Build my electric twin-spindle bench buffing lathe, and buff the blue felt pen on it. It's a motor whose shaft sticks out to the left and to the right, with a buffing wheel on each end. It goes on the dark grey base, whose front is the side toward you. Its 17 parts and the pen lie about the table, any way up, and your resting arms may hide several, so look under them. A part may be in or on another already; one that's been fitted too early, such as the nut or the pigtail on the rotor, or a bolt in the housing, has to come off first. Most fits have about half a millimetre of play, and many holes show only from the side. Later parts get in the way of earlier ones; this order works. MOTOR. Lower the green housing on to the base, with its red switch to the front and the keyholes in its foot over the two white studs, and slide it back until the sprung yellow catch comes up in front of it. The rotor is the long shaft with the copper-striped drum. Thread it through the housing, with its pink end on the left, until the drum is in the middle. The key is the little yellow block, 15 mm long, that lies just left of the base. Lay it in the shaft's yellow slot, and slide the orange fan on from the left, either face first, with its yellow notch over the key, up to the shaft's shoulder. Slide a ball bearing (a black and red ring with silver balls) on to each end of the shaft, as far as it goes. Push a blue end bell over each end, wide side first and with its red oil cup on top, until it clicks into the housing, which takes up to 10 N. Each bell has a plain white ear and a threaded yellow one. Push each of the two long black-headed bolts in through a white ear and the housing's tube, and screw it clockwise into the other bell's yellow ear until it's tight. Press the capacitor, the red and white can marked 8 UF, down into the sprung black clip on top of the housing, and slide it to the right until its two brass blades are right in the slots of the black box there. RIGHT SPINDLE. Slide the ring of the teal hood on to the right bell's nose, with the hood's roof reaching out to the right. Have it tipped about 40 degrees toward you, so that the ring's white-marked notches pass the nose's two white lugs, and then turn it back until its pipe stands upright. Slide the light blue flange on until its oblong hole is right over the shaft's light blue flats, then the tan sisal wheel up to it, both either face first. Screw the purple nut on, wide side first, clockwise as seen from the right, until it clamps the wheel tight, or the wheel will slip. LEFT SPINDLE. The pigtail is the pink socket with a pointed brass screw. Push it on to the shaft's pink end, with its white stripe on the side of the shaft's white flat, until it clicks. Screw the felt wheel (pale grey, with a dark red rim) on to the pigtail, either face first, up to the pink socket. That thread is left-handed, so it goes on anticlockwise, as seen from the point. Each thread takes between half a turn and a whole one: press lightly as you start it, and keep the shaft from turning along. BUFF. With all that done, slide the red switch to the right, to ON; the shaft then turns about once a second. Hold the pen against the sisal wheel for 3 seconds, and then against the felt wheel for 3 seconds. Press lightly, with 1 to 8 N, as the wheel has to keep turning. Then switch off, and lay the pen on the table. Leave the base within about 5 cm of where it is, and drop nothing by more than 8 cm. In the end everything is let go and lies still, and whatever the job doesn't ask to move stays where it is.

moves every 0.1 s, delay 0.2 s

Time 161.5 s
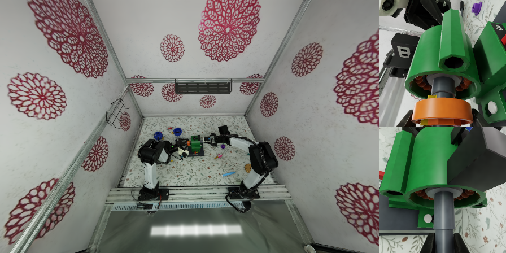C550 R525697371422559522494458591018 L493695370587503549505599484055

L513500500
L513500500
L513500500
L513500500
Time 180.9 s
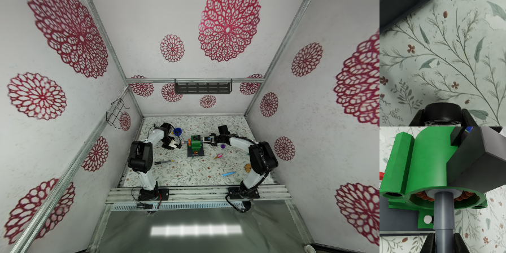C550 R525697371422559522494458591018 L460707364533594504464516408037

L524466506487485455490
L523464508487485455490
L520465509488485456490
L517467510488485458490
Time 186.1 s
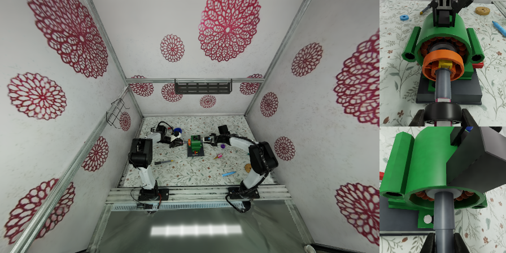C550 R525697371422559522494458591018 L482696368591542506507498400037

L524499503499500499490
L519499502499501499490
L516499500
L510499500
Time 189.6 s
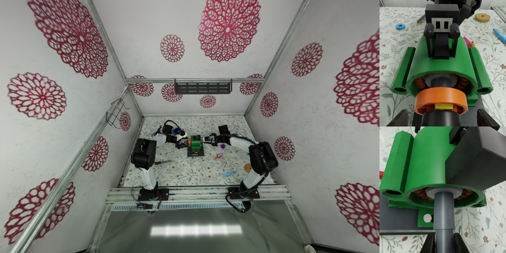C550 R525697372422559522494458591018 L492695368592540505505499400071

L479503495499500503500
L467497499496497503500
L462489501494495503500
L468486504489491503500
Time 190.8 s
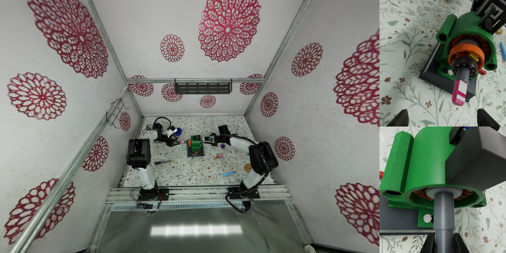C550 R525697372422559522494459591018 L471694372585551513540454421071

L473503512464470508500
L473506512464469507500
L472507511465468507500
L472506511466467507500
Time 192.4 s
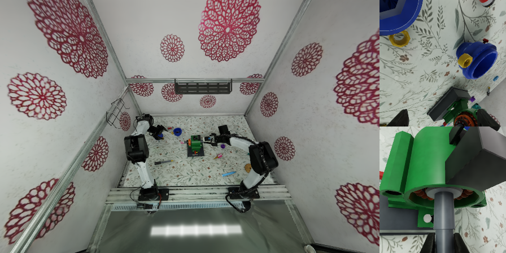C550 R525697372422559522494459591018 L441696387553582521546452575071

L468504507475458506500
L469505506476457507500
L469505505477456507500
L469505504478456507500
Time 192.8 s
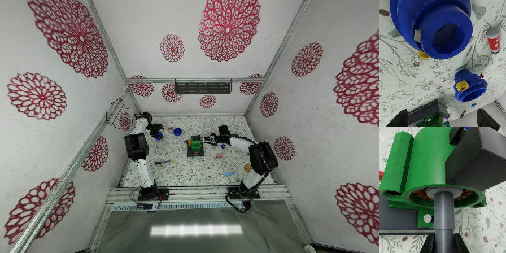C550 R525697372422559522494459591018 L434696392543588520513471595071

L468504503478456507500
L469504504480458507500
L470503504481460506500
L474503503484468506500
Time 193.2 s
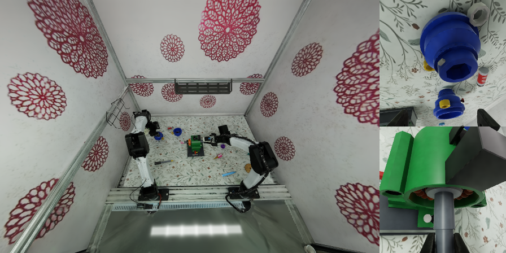C550 R525697372422559522494459591018 L426697396533593519475489596071

L478503502487474505500
L484503497490483505500
L489503493492489505500
L492501492493494504500
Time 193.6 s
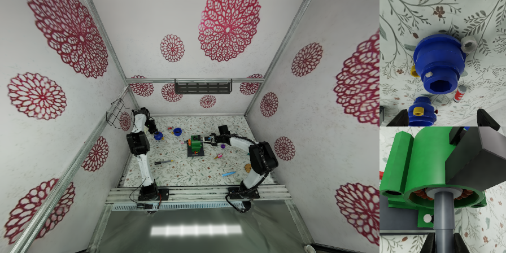C550 R525697372422559522494459591018 L421697400527595518452497587071

L493501494495496504500
L494501495496497504500
L494502494496498504500
L495501495497498504500
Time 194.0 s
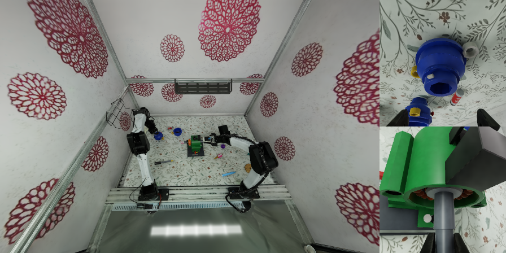C550 R525697372422559522494459591018 L420697399525595516448499586071

L496501497498499503500
L498500499
hold
hold
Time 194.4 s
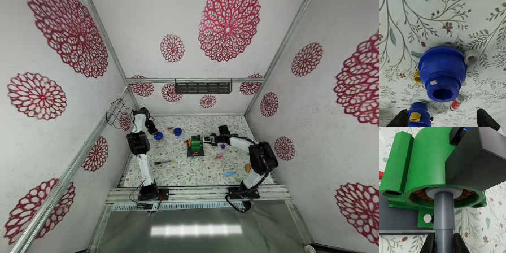C550 R525697372422559522494459591018 L419698398522597514447500585071

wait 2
L505510505
L508519508502501499500
L509528508501501499500
L511534506
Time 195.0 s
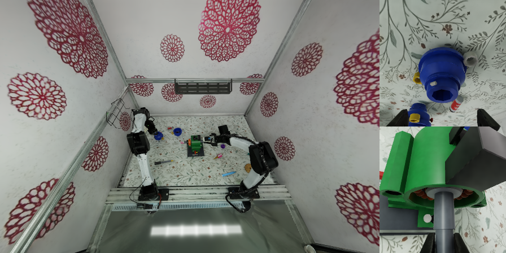C550 R525697372422559522494458591018 L419699398521597514446500584071

L510528506501501499500
L508522505
L505513505
L503508503
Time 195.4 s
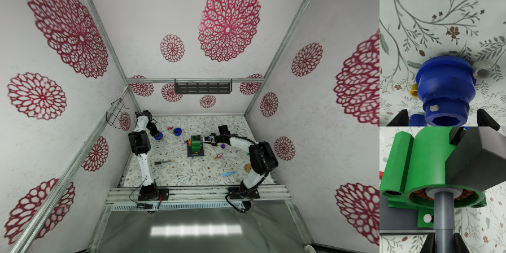C550 R525697372422559522494458591018 L421707398522597512447502585071

L503504502
L504504501
L504504500
L504504499
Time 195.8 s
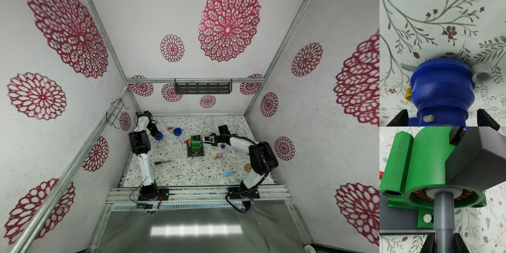C550 R525697372422559522494458591018 L421708399522597513447500585071

L503502500
L503499501
L502498501
L501498501
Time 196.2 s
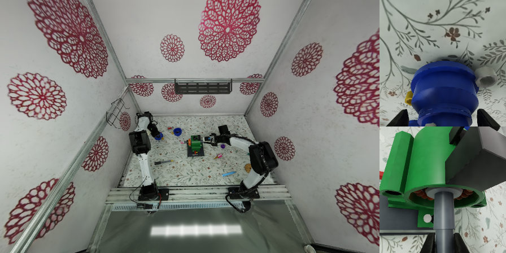C550 R525697372422559522494458591018 L422710399522597513447501585071

L501498500
L501498500
L501498500
L500498500
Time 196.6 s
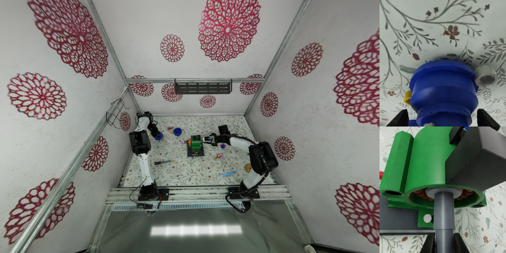C550 R525697372422559522494458591018 L422710399522597513447501585071

L500498500
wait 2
L500498499499500500460
L500498500499500500460
L500498500500500500460
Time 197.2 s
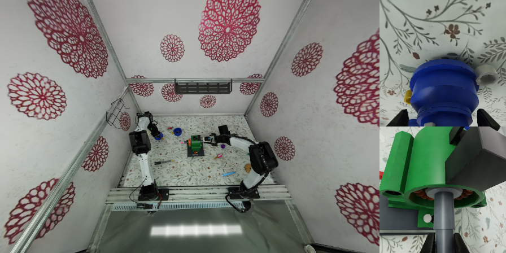C550 R525697372422559522494458591018 L422710399523596513447501585053

L500501499499500500460
L500501500499500500460
L499501500499500500460
hold
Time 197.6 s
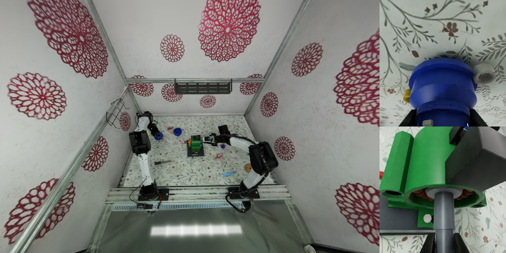C550 R525697372422559522494458591018 L422709399523596513447501585052

hold
L500502501
L499503500
hold
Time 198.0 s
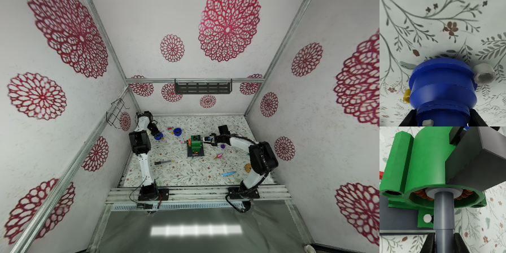C550 R525697372422559522494458591018 L422709399523596513447501585052

hold
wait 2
L501488499501502501490
L502477498501504501490
L505474492502510501490
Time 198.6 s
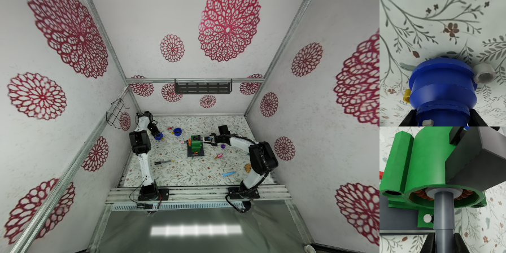C550 R525697372422559522494458591018 L422709399523597513447501585052

L509476484503516502490
L517483463501524502490
L523481447501530501490
L526476442503532501490
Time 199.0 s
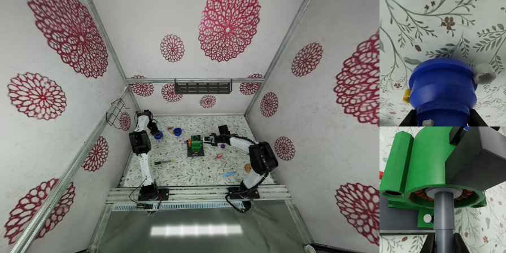C550 R525697372422559522494458591018 L424707396524597509457502590052

L526475445505532501490
L521484459506526501490
L515494471506520500490
L507507484505513500490
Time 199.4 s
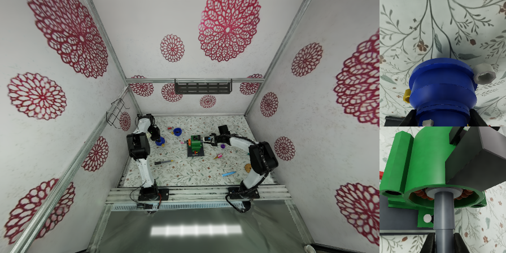C550 R525697372422559522494458591018 L433702377525597500485504599052

L503516490503508500490
L502511496503505500490
L502503500504503500490
L501498501504502500490
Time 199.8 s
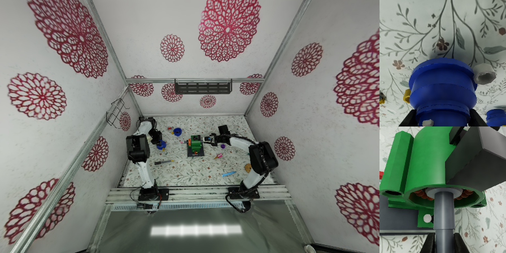C550 R525697372422559522494458591018 L434706372525597497494504600052

L501497499503502500490
L502497497
L502497497
L502496497
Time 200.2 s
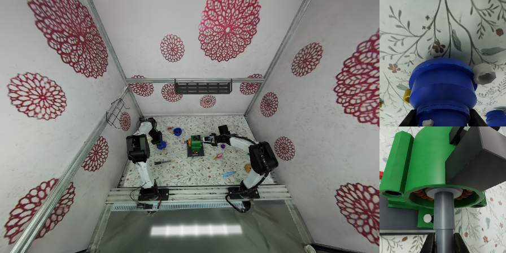C550 R525697372422559522494458591018 L434707373525597499495502600052

L501494499
L501494500
L500496501
hold
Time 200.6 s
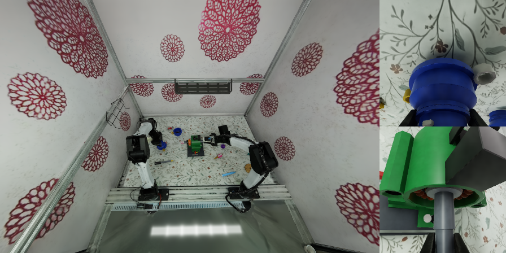C550 R525697372422559522494458591018 L435706372525597500497501600052

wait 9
L499504500
L499507500
L499509500
L499511500500499499490
L499512500
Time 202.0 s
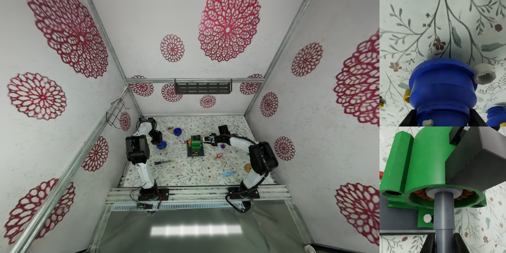C550 R525697372422559522494458591018 L435706373525597501497500600052

L499512499
L499509500
L499507501
L499505501
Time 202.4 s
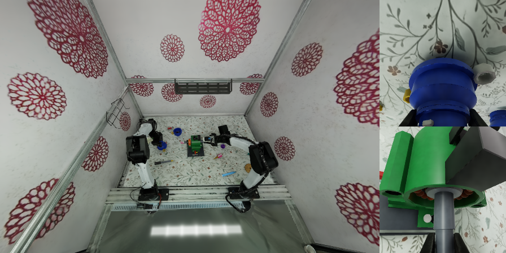C550 R525697372422559522494458591018 L435708372526597501497500600052

L499504501
L499504500
L499504500
L499504500
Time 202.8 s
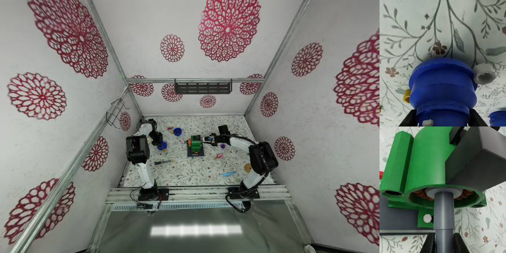C550 R525697372422559522494458591018 L435708373526597502497499600052

L499504499
L499503499
L499503499
L499502500
L499502500
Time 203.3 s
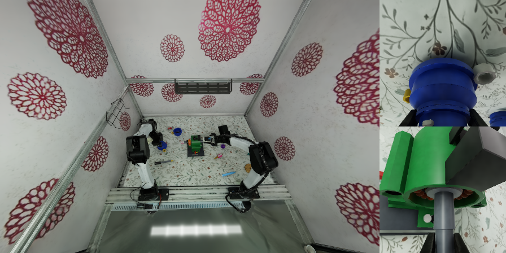C550 R525697372422559522494458591018 L435709372526597501497499600052

hold
hold
hold
L500500500499500500520
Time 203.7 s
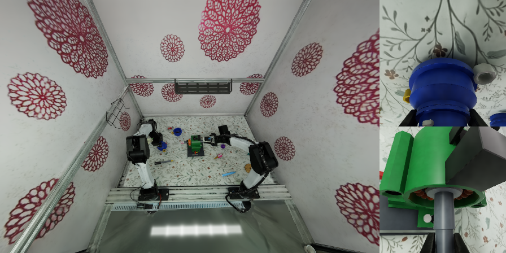C550 R525697372422559522494458591018 L435709372526597501496500600052

L500500500499500500520
L500500500499500500518
hold
L500497500
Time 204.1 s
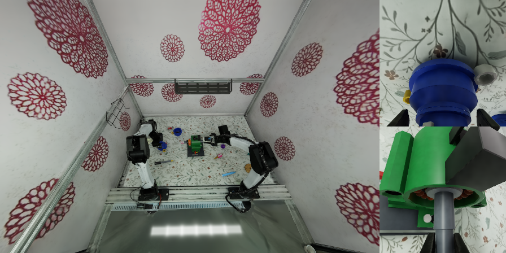C550 R525697372422559522494458591018 L435710372526596500496501600070

L500497501
L500497499
L500498498499501501500
L497490497500502501500
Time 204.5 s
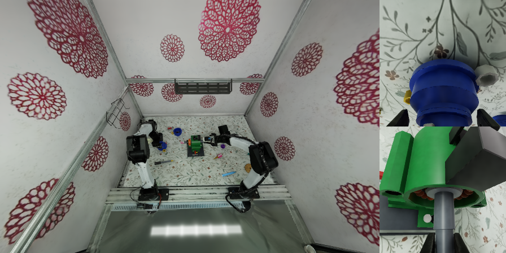C550 R525697372422559522494458591018 L435710372526596500496501600070

L494482498501503501500
L492478500503508502500
L491476500504512504500
L495482498505522506500
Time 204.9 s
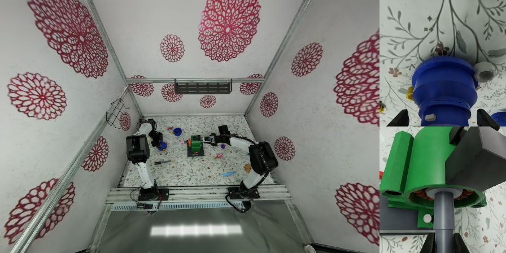C550 R525697372422559522494458591018 L434707372526596500499501600070

L499487496506530507500
L500491496507537509500
L501492497508541510500
L501491499509544511500
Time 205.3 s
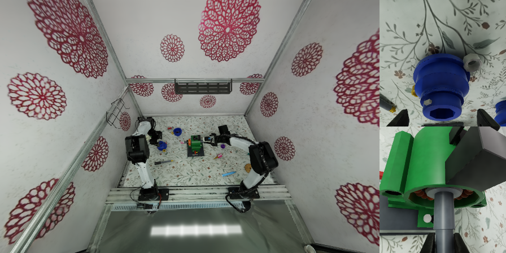C550 R525697372422559522494458591018 L433704372523597498521497598070

L499490500510545511500
L498489500510545511500
L497488500510545511500
L497487500509546511500
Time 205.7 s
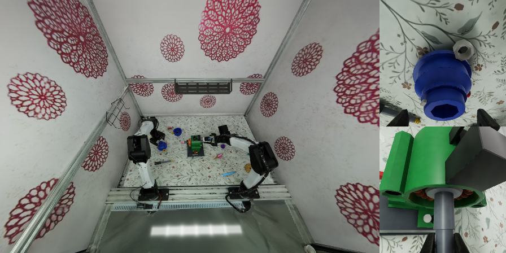C550 R525697372422559522494458591018 L434705371516599496559494581070

L498487500508546511500
L498488500507546511500
L498488500507546512500
L498487500506547512500
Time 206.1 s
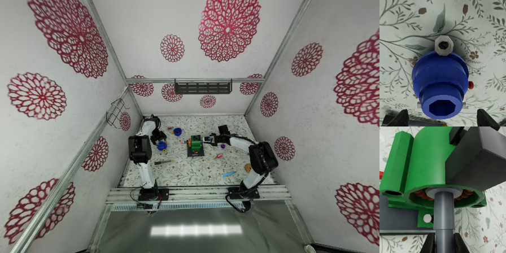C550 R525697372422559522494458591018 L435704371508600496588495548070

L497487500506547512500
L497488499505546512500
L497489499504546512500
L497490499503546512500
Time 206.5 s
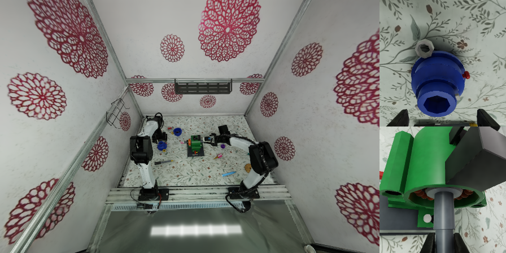C550 R525697372422559522494458591018 L436703371499600497600501506070

L497490500503546512500
L497490500502546513500
L498489502502546513500
L498488504502546513500
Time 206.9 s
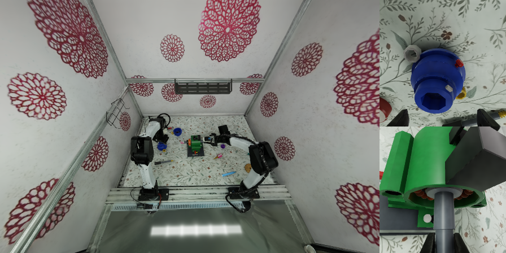C550 R525697372422559522494458591018 L436702370491600497592507463070

L498488504502546513500
L497488504501546513500
L498488504500545513500
L498488505500545513500
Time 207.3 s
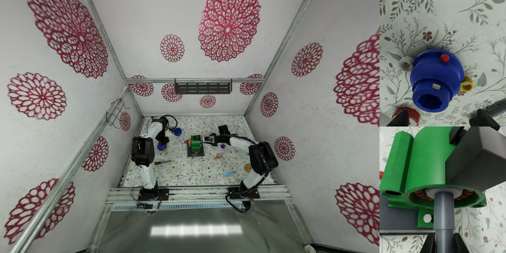C550 R525697372422559522494458591018 L437702369482598500567512426070

L498489504499545514500
L498489504498545514500
L499488505497544515500
L499488505497544515500
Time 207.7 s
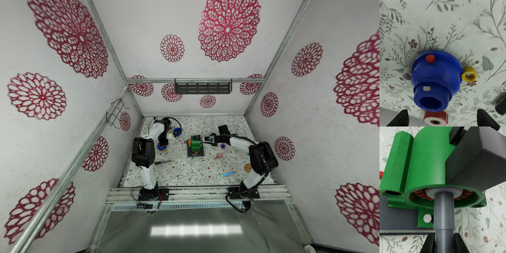C550 R525697372422559522494458591018 L437701369474597503528511405070

L499488505497544515500
L499488504497541514500
L500487504498539514500
L500488504499531512500
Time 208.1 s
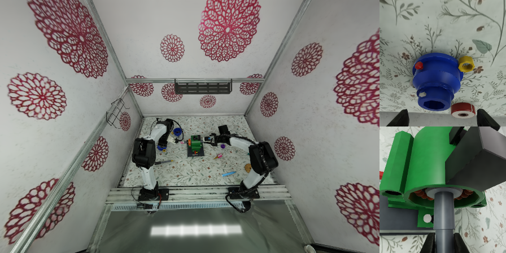C550 R525697372422559522494458591018 L438701369467594508486503401070

L500489503501525510500
L499490504503516507500
L498490503504509505500
L498490504505505503500
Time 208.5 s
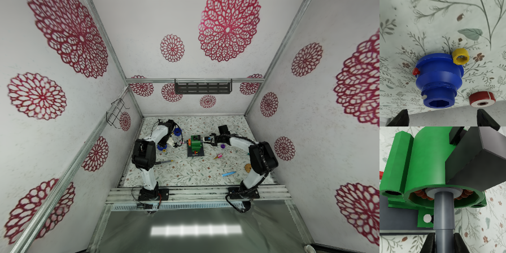C550 R525697372422559522494458591018 L439700369463592512460496408070

L498490504505503503500
L498490504506502502500
L498490504506502502500
L499492503505501502500
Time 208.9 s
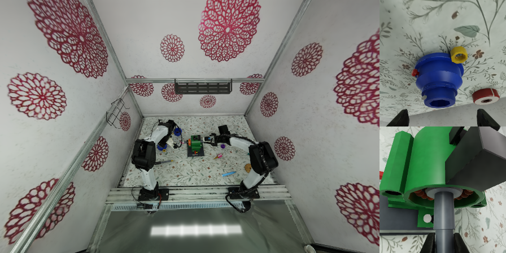C550 R525697372422559522494458591018 L439700369463592513457496410070

L500495502503501502500
hold
hold
hold
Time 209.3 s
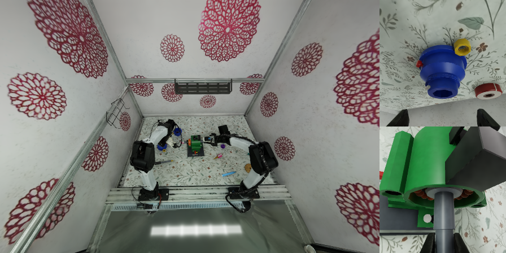C550 R525697372422559522494458591018 L439697370461591518456499410070

hold
hold
L495510504500499499500
L491519509501499499500
L488527509
